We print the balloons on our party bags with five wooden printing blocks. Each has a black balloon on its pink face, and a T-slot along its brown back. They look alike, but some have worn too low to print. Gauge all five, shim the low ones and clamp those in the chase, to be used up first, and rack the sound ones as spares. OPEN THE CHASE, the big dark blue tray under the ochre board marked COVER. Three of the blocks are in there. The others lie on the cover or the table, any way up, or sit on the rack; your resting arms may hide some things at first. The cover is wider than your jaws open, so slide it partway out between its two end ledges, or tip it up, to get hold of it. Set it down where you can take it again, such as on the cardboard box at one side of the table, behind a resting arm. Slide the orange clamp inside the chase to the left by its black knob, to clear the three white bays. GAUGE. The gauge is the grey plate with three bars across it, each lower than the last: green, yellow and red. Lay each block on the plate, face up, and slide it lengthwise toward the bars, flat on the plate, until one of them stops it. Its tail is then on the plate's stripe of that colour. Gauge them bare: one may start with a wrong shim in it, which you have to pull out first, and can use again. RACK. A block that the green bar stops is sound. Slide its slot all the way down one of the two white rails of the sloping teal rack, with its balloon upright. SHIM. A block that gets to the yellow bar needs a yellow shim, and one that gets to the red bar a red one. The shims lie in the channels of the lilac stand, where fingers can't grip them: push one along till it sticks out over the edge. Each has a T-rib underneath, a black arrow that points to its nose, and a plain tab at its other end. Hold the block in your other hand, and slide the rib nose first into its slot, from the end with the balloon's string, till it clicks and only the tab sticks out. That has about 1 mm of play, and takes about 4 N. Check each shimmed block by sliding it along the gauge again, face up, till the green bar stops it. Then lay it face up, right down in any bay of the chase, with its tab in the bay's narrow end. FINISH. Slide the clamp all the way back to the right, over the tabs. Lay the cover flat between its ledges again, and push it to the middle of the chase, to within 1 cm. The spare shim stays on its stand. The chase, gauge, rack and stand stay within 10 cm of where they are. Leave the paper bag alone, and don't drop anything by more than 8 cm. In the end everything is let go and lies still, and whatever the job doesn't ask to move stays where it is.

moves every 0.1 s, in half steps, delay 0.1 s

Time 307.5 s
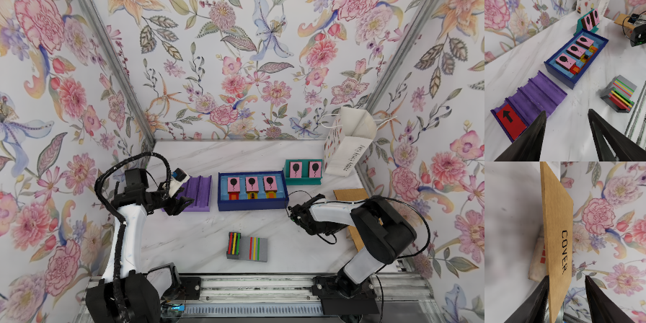C550 R601697338588538527538408504052 L445670350559563551566498425062

R487512502
R493508502
R497504500
hold
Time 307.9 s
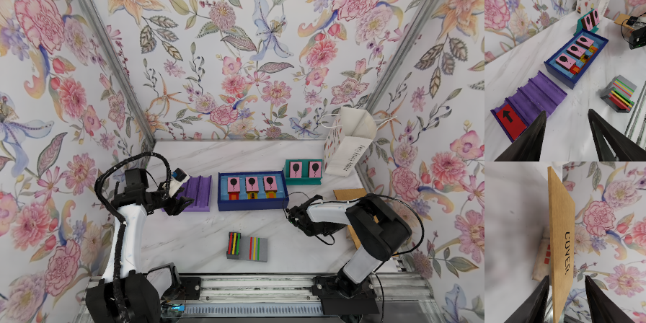C550 R599698339588537529538407504052 L445670350559563551566498425062

hold
hold
R499516499500500497500
R499532499500502494500
R499538499500502492500
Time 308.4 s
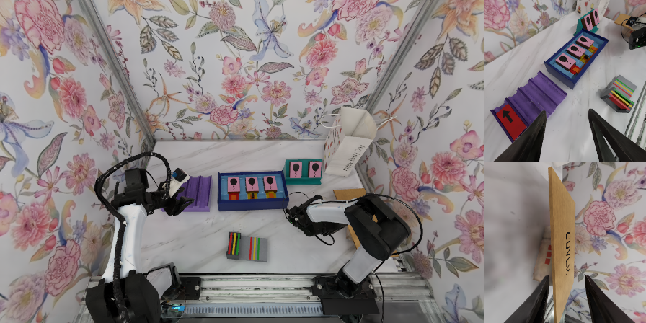C550 R599699339588537529537407504052 L445670350559563551566498425062

R501536499501500493500
R500520500506500497500
R501508501
R509502505
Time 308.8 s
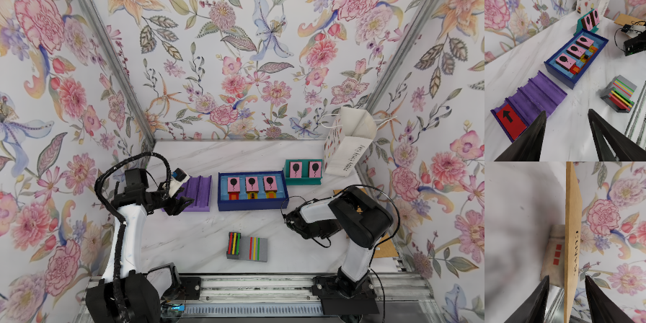C550 R599705338590534527534406504052 L445670350559563551566498425062

R519504509
R533506511
R542508517
R540504521
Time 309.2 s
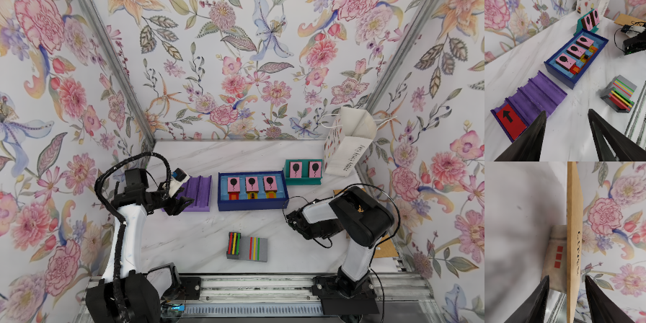C550 R602707339590534527534406503052 L445670350559563551566498425062

R535504527501494499500
R524502527500492497500
R519500526500492497500
R509496522501494496500
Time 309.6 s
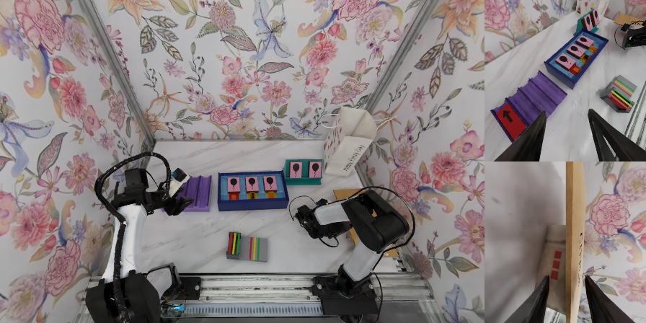C550 R608708340590535527535406504052 L445670350559563551566498425062

R504494517503496497500
R501492514
R502492507
R502492507
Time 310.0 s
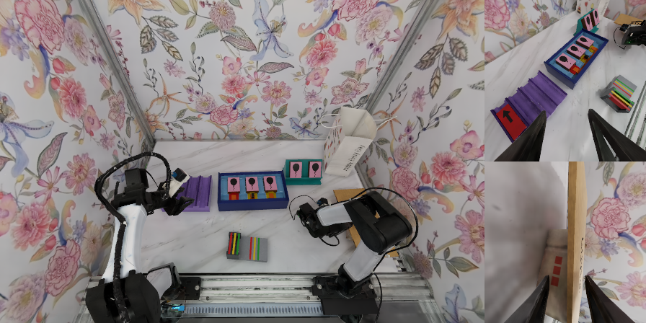C550 R608709342589535528535406504052 L445670350559563551566498425062

R503492506
R504492504
R503494503
R501496501
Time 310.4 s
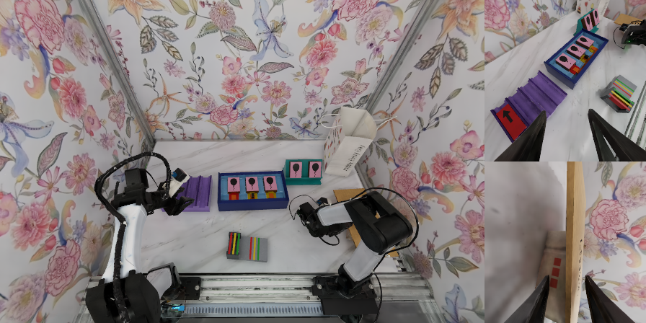C550 R609708342590534529534406504052 L445670350559563551566498425062

hold
hold
hold
R503498497500500500463
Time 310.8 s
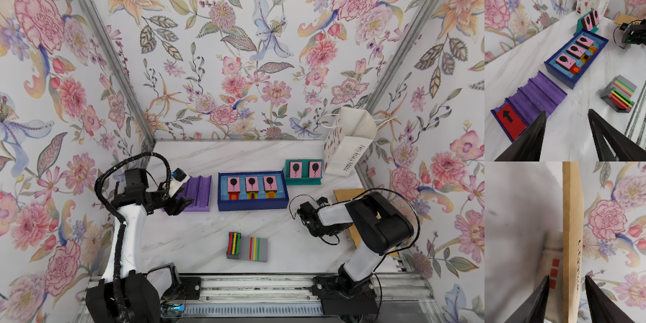C550 R609708343590533529534406504052 L445670350559563551566498425062

R504498498500500500463
R506498500500500500479
hold
R500504500
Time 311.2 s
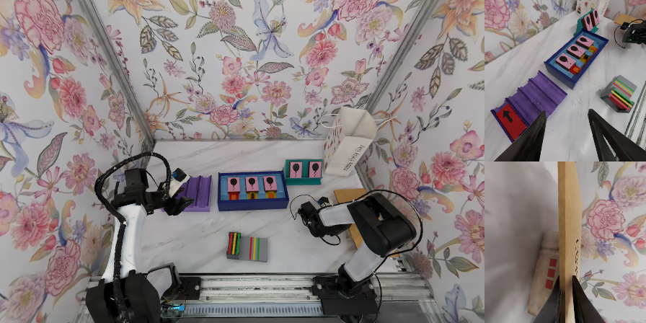C550 R609707342590532529533406503015 L445670350559563551566498425062

R497504500
R497504500
R497504500
R497504500
R500498500500500503485
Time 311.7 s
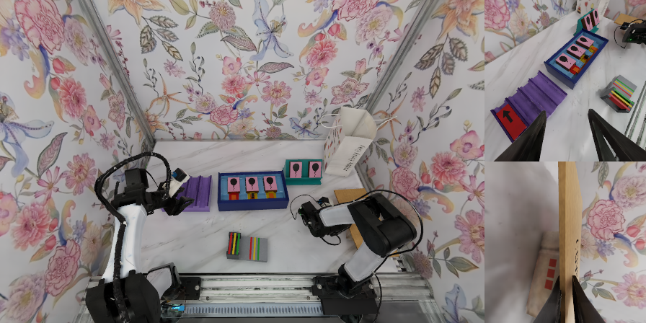C550 R610707342590532529533406503015 L445670350559563551566498425062

R500492500500500503485
R499492499498502509488
R498504496495504520492
R497504497494504521494
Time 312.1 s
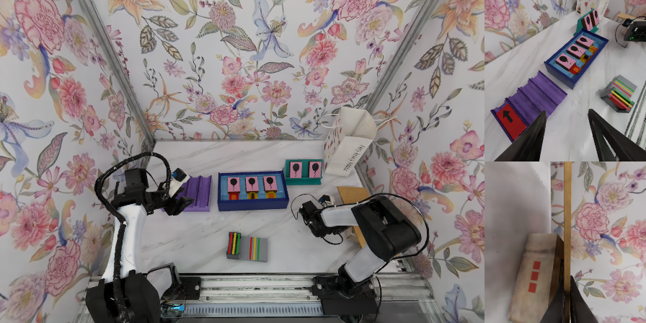C550 R611701343592523532524403501006 L445670350559563551566498425062

R497498497492502520494
R500494497491502516494
R499494499491500513494
R499494499491500510494
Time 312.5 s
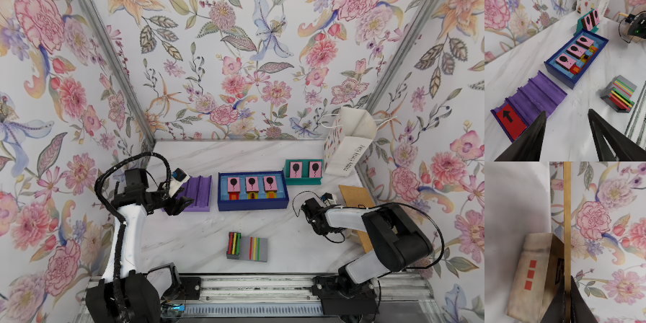C550 R611698343591528531530405500006 L445670350559563551566498425062

R499494499492500509494
R499496501492500506495
R499498501495502506495
hold
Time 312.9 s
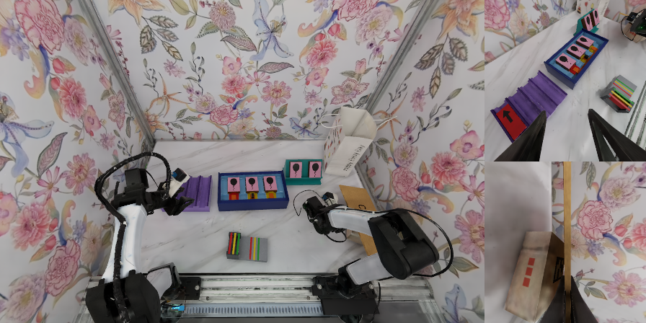C550 R611697342590532530532405502006 L445670350559563551566498425062

hold
hold
R499502504
R497484503
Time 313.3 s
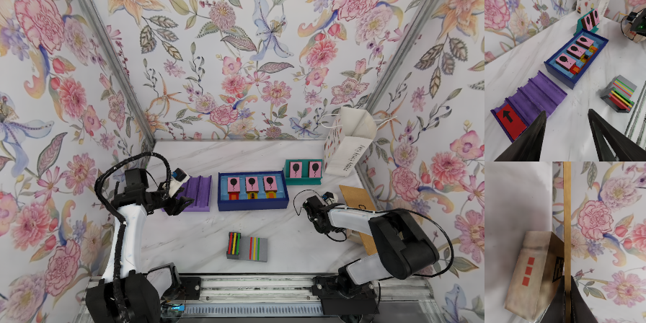C550 R611697342590532530533406503006 L445670350559563551566498425062

R499466501
R499444501
R501428499
R503432497
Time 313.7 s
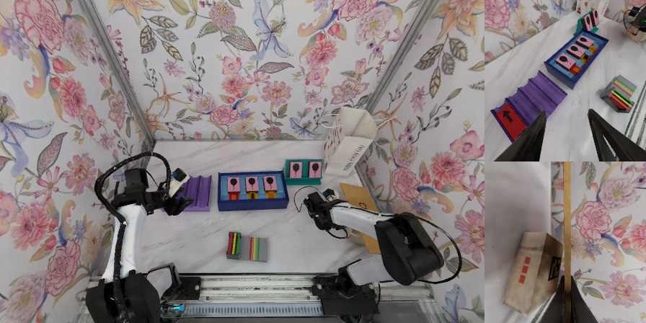C550 R610692343589535529536407503006 L445670350559563551566498425062

R504444493497500494495
R504468493495500493495
R504482496497500494495
R503488497
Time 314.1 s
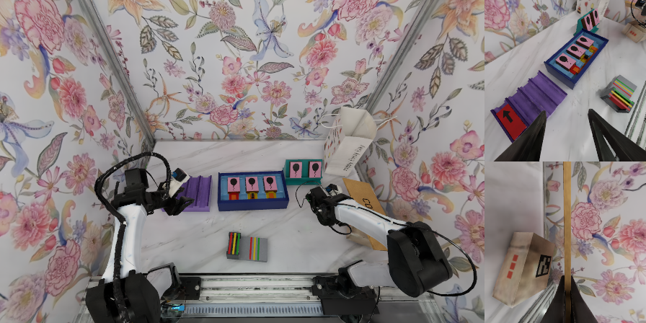C550 R611685343589535529536407504006 L445670350559563551566498425062

R503488500
R501488501
R500490503
R500490503
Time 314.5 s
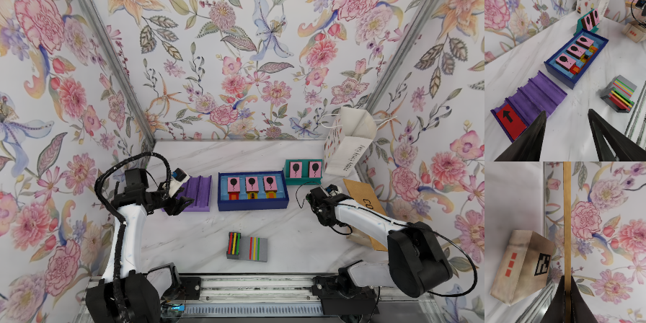C550 R611685343589535528535407505006 L445670350559563551566498425062

R500490503
R500492503
R501494501
R501494501
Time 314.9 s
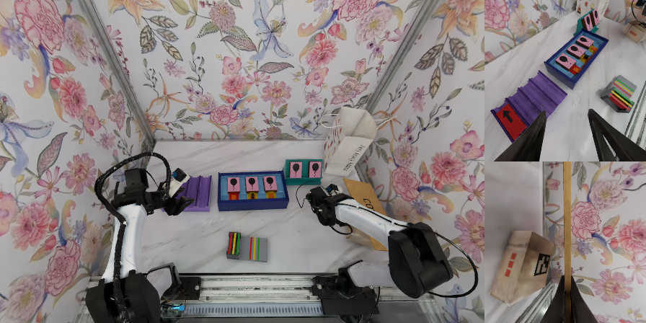C550 R611685343589535528535407505006 L445670350559563551566498425062

R501496501
hold
hold
hold
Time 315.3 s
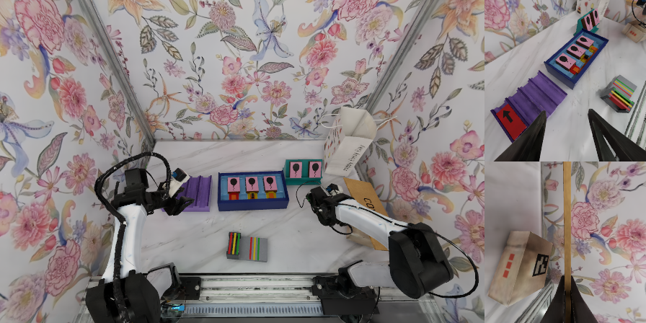C550 R611684343590534529534406504006 L445670350559563551566498425062

hold
hold
hold
R500478500
R500454500
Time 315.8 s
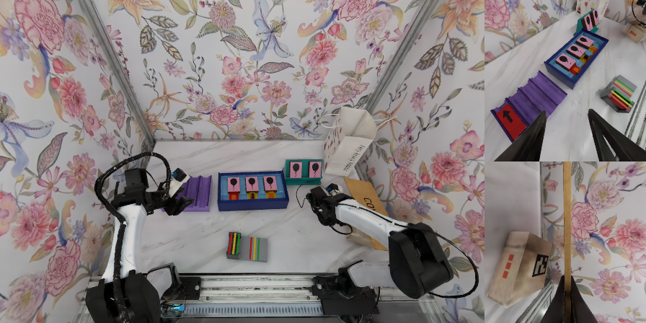C550 R611684343590534529534406504006 L445670350559563551566498425062

R500418500
R500394497
R502384491493500496495
R505384486488500495495
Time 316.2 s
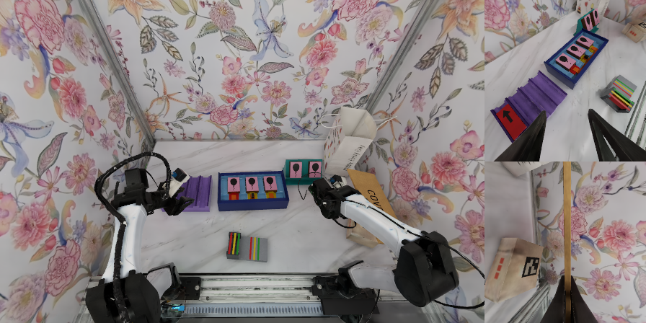C550 R610670345589534531536407498006 L445670350559563551566498425062

R481408491483490498495
R456432498482480502495
R418478509480464506495
R396518518478458509495
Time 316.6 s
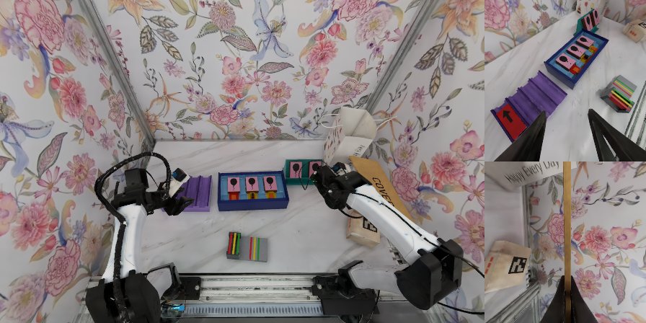C550 R606654347587534537536407501006 L445670350559563551566498425062

R381544523477452514495
R374548528477450514495
R370544529482446513495
R365544531485442513495
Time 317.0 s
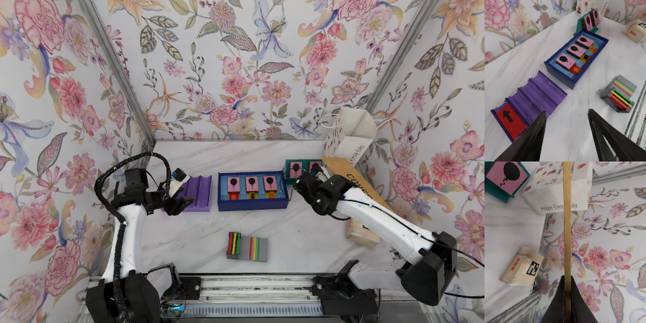C550 R587656350573540556537409516006 L445670350559563551566498425062

R361544533488440510495
R358546530488436508495
R354540529492434506495
R350534527497432506494
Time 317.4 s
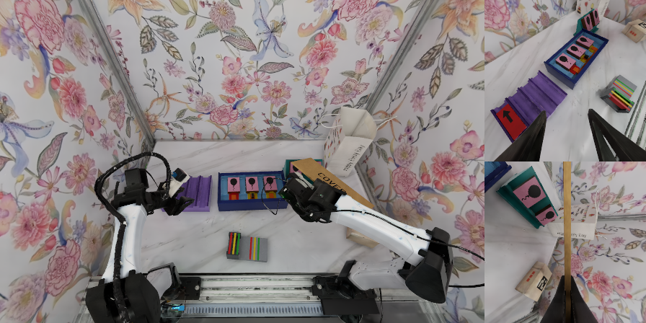C550 R567661354552544573532410530006 L445670350559563551566498425062

R345526523503428506495
R341520522506426505495
R335510520512424505494
R331502518517422505494
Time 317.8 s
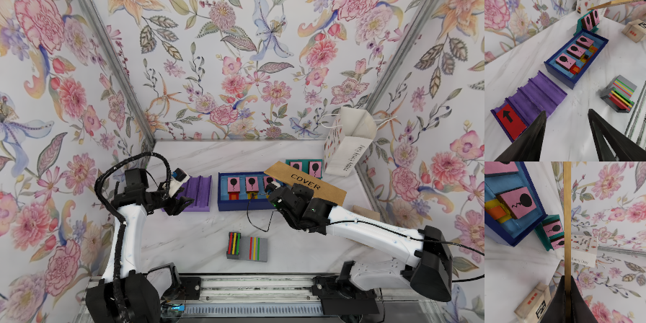C550 R547666357527543586519410539006 L445670350559563551566498425062

R326498511523420505495
R322496507527418503495
R329496503530422503495
R337492500533426503495
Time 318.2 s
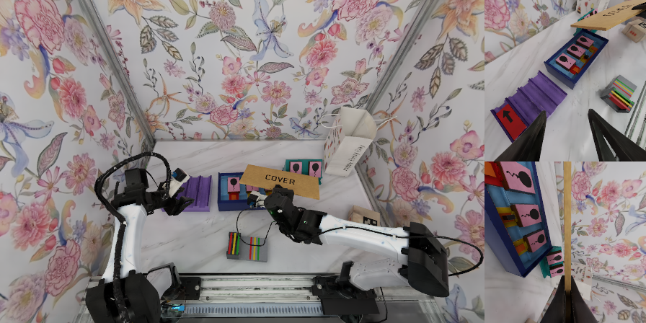C550 R526669358497536593504407536006 L445670350559563551566498425062

R380498498526444507495
R418502495520460510495
R449510494513474512495
R461518492509480511495
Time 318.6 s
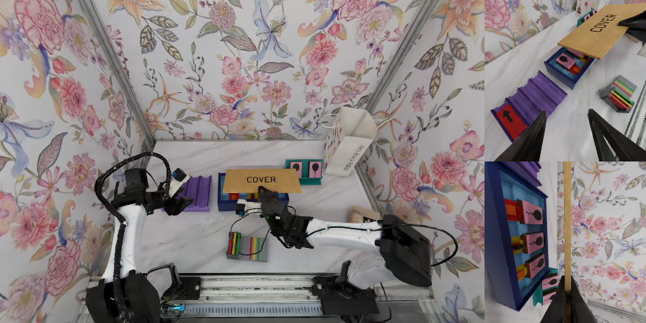C550 R513673359478528594495404527006 L445670350559563551566498425062

R466530493506484511495
R470538491505484510495
R470546491503484508495
R471546490505484510495
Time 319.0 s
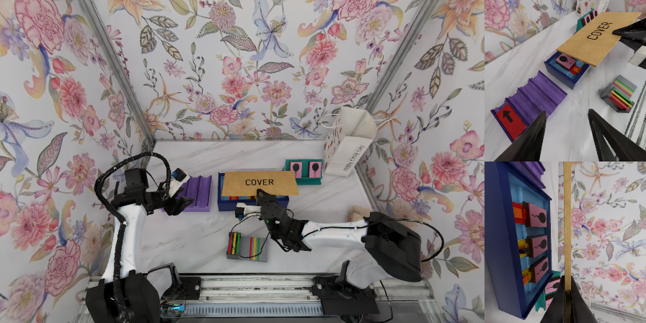C550 R512679359477526594496403526006 L445670350559563551566498425062

R470542491505486510495
R473538491505486510495
R473524491505486513494
R473516491505486513495
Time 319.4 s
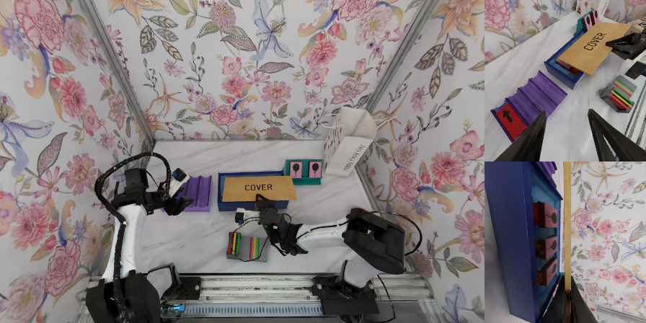C550 R511688359476526594495404526006 L445670350559563551566498425062

R474504490503486511495
R476498491505486510495
R477498490503486508495
R477500490502486507495
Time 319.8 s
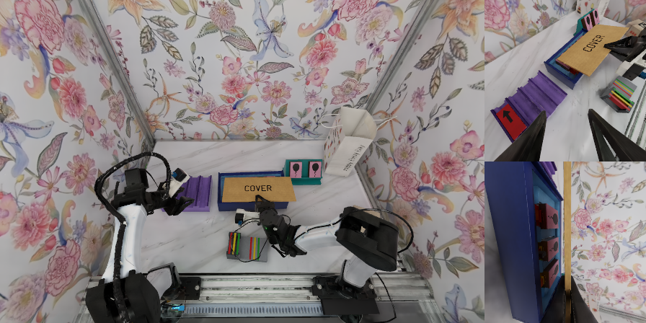C550 R511689359476525594497403525006 L445670350559563551566498425062

R477502490502486504494
R478504488502486504495
R481504491502488504495
R487502493500490503495
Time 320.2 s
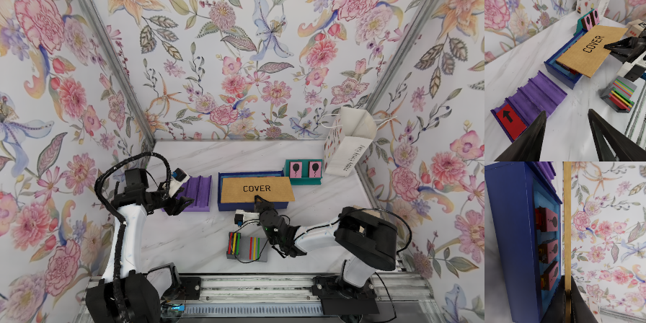C550 R510689359473524593497403524006 L445670350559563551566498425062

R491496498500494503495
R496496499
R500496500
hold
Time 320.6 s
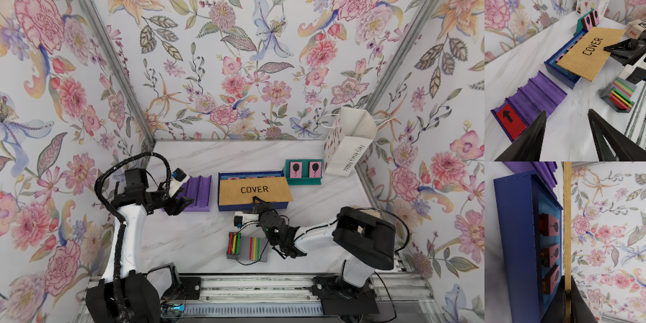C550 R508689358469523592498403524006 L445670350559563551566498425062

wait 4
R500502500
R499506501500504500494
R494512500
R490518502
R490520502
R492516503501506501494
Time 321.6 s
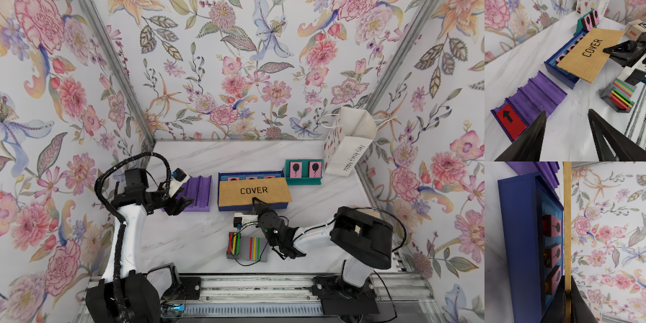C550 R507691357469524592496403524006 L445670350559563551566498425062

R493508505502506504494
R493508505503506506494
R496506504502504507495
R496506504502504507495
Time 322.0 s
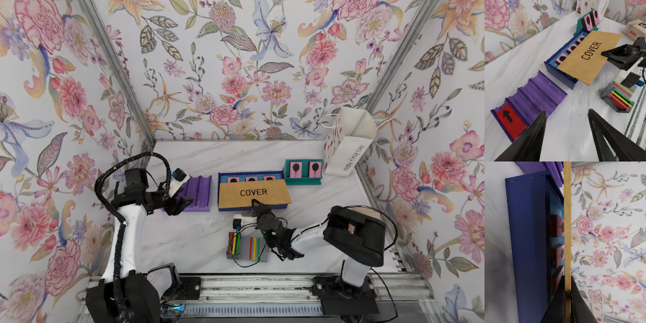C550 R507694357470525592495403524006 L445670350559563551566498425062

R496504504500504506494
R497508503
R497508503
R497506503
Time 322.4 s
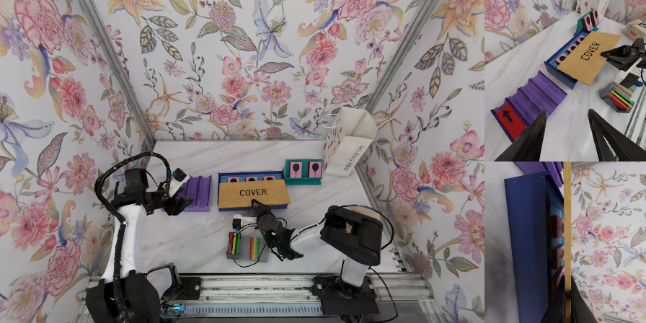C550 R507695358470524592496403524006 L445670350559563551566498425062

R497504503
R497502503
R497502503
R497502503
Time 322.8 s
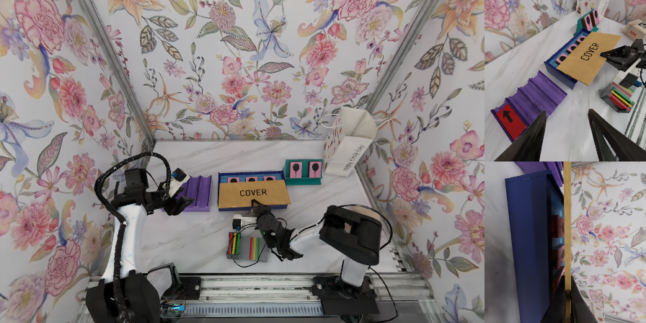C550 R507695358470524592496403524006 L445670350559563551566498425062

R497498503
R497496503
R497496503
R499496501
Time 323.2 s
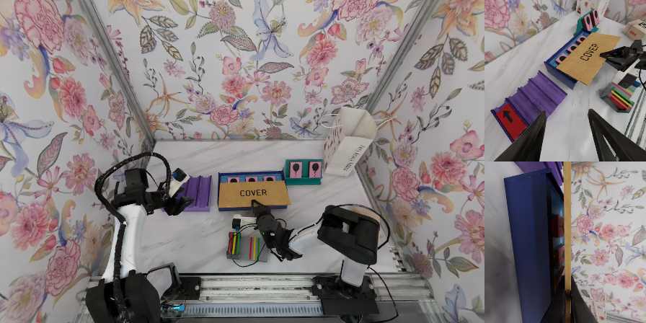C550 R507696358471524593498403524006 L445670350559563551566498425062

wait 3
R500504500
R500506500
R499508499
R499508499
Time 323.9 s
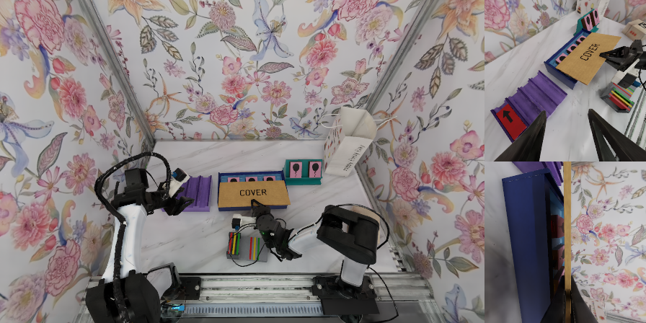C550 R506696358471524593498403524006 L445670350559563551566498425062

R500504500
hold
R500508500501500499514
R500514497501500499509
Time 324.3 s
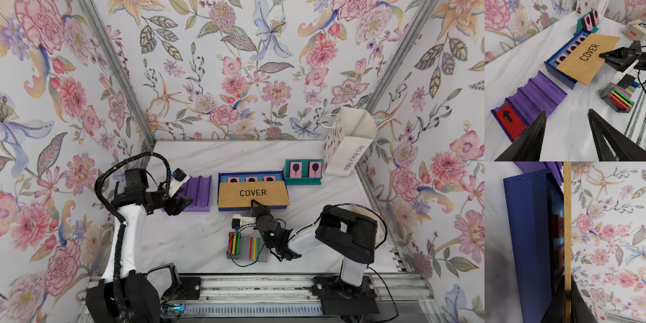C550 R506696358471524593499403524007 L445670350559563551566498425062

R500524497501500499506
R501528496
R503528494
R503526494
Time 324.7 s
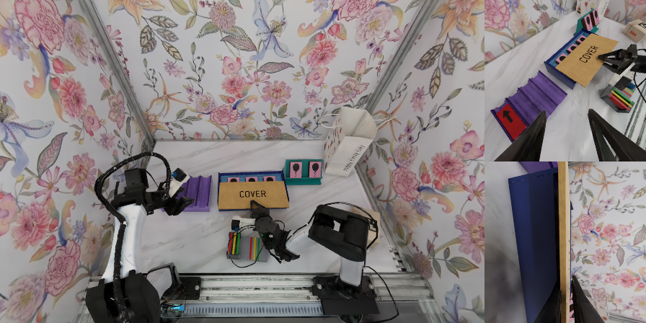C550 R506699358471523593499403524014 L445670350559563551566498425062

R505522494
R505520494
R507516495
R508514494
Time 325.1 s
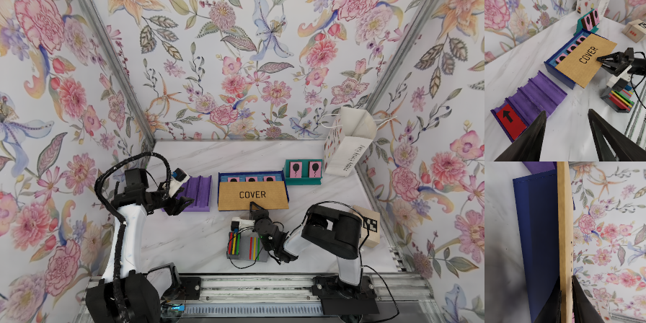C550 R505701358471522593500403523014 L445670350559563551566498425062

R508512494498498496526
R508514494498498496526
R508514494497498494514
R508516494497498494500
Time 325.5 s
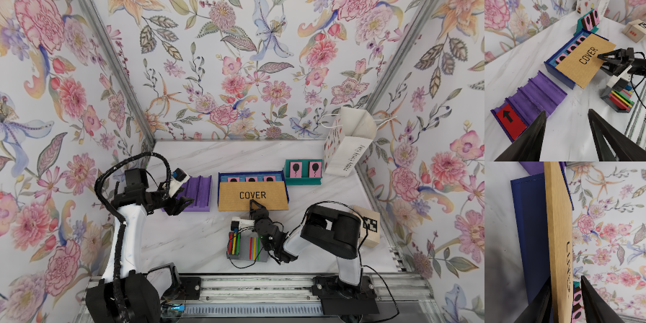C550 R505701358471521593501403522040 L445670350559563551566498425062

R508516494497498494500
R505514494497498494500
R503508497
R499506499
